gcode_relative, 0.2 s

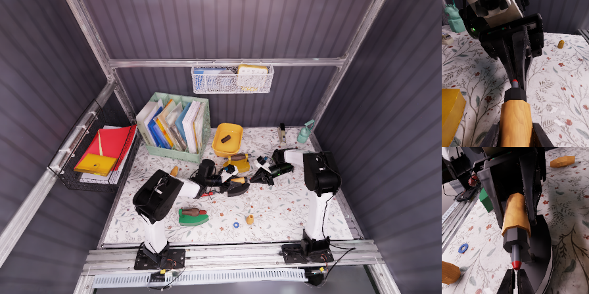R 308 -112 88, -22 92 -31, 94 12 -31, 1. L 302 -38 97, 12 -94 -31, -99 -13 2, 28. Camera -118 57 883, 63 -2 -78, -4 -100 0

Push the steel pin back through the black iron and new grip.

T1 G91 G1 X-0.9 Y0.9 Z-0.5 A0.0 B0.0 C0.0 S1.8
T2 G91 G1 X-0.5 Y-0.1 Z1.3 A0.0 B0.0 C0.0 S17.2
